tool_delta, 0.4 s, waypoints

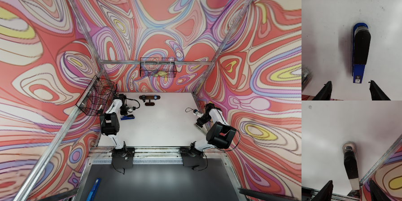R 504 795 351, 9 100 1, 86 -8 50, 56. L -266 795 460, 0 100 6, 15 6 -99, 55. Camera 896, 0 78 62, 100 0 0

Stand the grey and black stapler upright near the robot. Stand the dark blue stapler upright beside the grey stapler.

R480502498506489491499 L499513500492498507501
